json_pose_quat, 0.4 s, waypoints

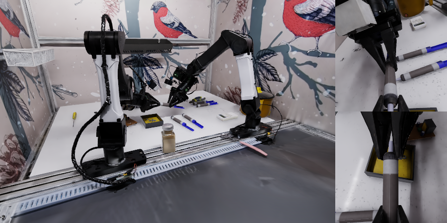R 291 -25 85, -9 74 -66, 99 14 1, 18. L 280 54 105, 13 -94 -32, -93 -1 -35, 19. Camera -511 336 390, 85 -37 -37, -40 -92 0
{"right": {"position": [0.291, -0.025, 0.085], "rotation": [0.305, -0.597, -0.690, -0.273], "gripper": 0.018}, "left": {"position": [0.280, 0.054, 0.105], "rotation": [0.292, 0.500, -0.639, 0.506], "gripper": 0.019}}

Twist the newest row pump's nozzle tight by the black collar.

{"right": {"position": [0.289, -0.024, 0.087], "rotation": [0.312, -0.597, -0.687, -0.271], "gripper": 0.000}, "left": {"rotation": [0.291, 0.499, -0.640, 0.506], "gripper": 0.005}}
